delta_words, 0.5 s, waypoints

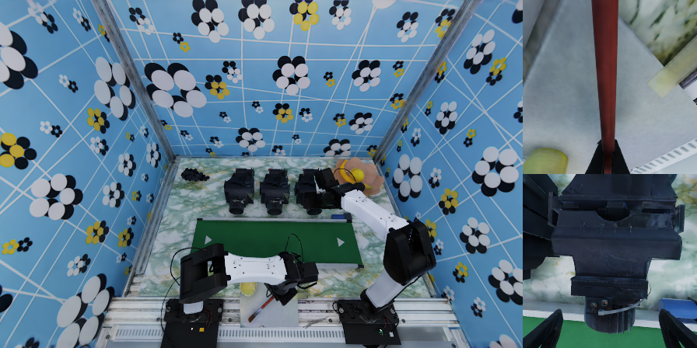R 240 806 490, -5 90 43, 100 3 4, 91. L 61 883 157, -6 100 -7, 64 -2 -77, 7. Camera 923, 0 78 62, 100 0 0

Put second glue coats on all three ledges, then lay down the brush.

R left 2 up 14 away 8 tipaway 3 cw 1 tipleft 1 open 1 L left 8 down 18 near 7 tipnear 2 tipleft 3 close 7
